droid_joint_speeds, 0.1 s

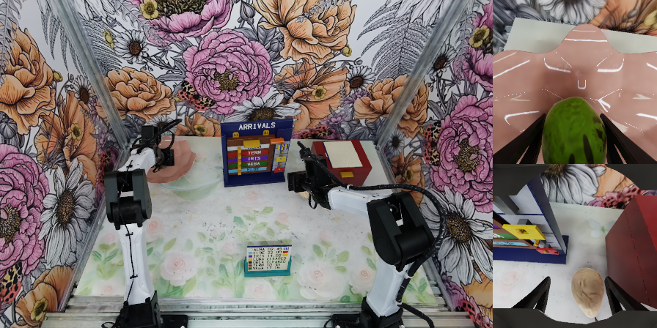R joints 19 108 62 7 7 5, 480 -160 92, 77 14 -62, 18 -98 0, 80. L joints 8 139 112 -28 1 1, 597 382 43, 57 6 -82, 10 -99 0, 70. Camera -140 58 887, 65 -2 -76, -1 -100 2

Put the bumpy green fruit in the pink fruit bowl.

[-0.18, -0.08, -0.25, 0.16, -0.22, -0.19, 0.13, 0.01, -0.17, -0.04, -0.12, 0.01, 0.01, 0.13]
